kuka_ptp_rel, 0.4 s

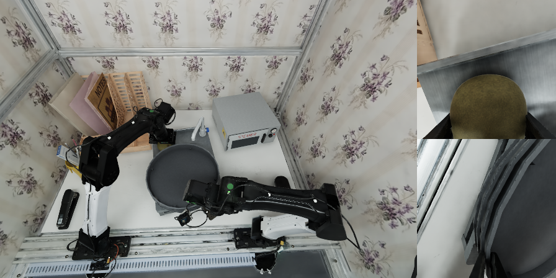R joints 73 66 58 -64 15 -50, 104 -87 160, 35 22 -91, 77 48 41, 5. L joints -29 125 110 -62 -5 -24, 426 84 101, 26 -3 -97, -8 -100 1, 68. Camera -151 -71 844, 62 -6 -78, -7 -100 2

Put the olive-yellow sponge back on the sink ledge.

R: GRIP(0.0)
L: PTP_REL {A1 -0.07, A2 0.03, A3 0.10, A4 -0.05, A5 0.01, A6 -0.08}
L: GRIP(27.5)
